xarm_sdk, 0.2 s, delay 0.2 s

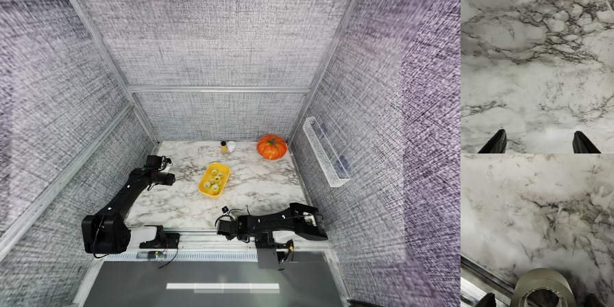R 65 -82 21, 29 18 -94, 54 -84 0, 67. L 296 294 138, 40 -6 -91, -14 -99 0, 56. Camera -123 -70 878, 65 0 -76, 0 -100 0
right.set_servo_cartesian([65.4, -82.0, 20.8, -180.0, -20.0, 32.4])
right.set_gripper_position(610)
left.set_servo_cartesian([295.6, 294.2, 137.6, 179.9, -24.0, -8.0])
left.set_gripper_position(511)

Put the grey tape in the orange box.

right.set_servo_cartesian([65.4, -82.6, 17.1, -180.5, -18.9, 32.9])
right.set_gripper_position(607)
left.set_servo_cartesian([295.6, 294.3, 137.6, 179.9, -23.9, -8.1])
left.set_gripper_position(508)
